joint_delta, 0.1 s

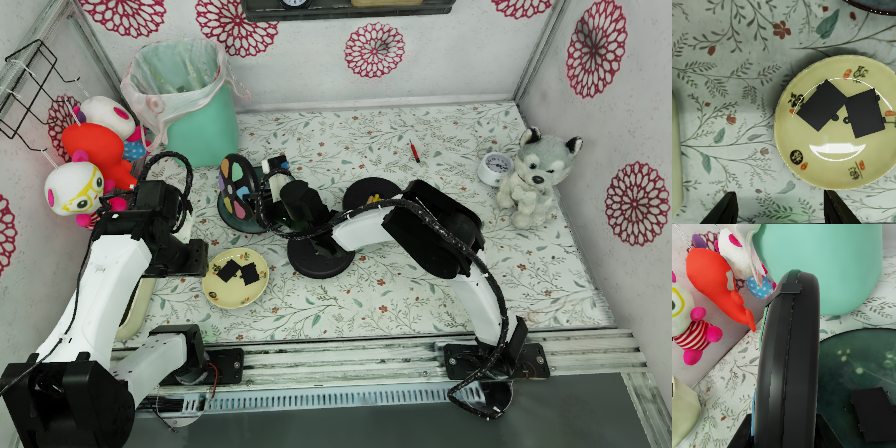R joints 56 126 74 37 3 30, 345 195 121, 59 78 -23, 63 -62 -47, 31. L joints 1 55 44 -66 0 0, 173 307 115, 23 1 -97, 1 -100 0, 52. Camera -198 -1 832, 55 1 -84, -1 -100 -2

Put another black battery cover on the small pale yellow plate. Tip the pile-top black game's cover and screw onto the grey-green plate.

R503499506509517509469 L500500500500500500501
